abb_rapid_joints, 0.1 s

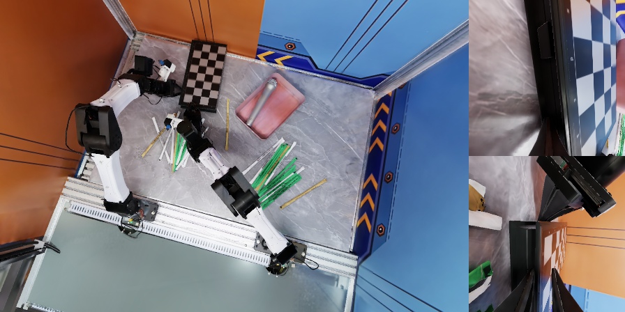R joints 54 151 105 26 28 -75, 464 187 45, 87 38 -30, 30 5 95, 21. L joints 7 138 100 -30 41 -7, 531 261 18, 36 -61 -70, -4 -77 64, 0. Camera 164 -76 900, 16 4 -99, 25 -97 0
T_ROB_R: MoveAbsJ [53.9,151.4,104.9,26.0,28.1,-75.5], vmax, fine, tool0;
T_ROB_R: g_MoveTo 21.4;
T_ROB_L: MoveAbsJ [7.4,137.5,99.7,-30.1,40.8,-6.8], vmax, fine, tool0;
T_ROB_L: g_MoveTo 0.0;

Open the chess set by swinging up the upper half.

T_ROB_R: MoveAbsJ [53.9,151.2,104.9,27.2,28.1,-75.4], vmax, fine, tool0;
T_ROB_R: g_MoveTo 9.0;
T_ROB_L: MoveAbsJ [7.5,137.5,99.0,-31.1,40.5,-6.4], vmax, fine, tool0;
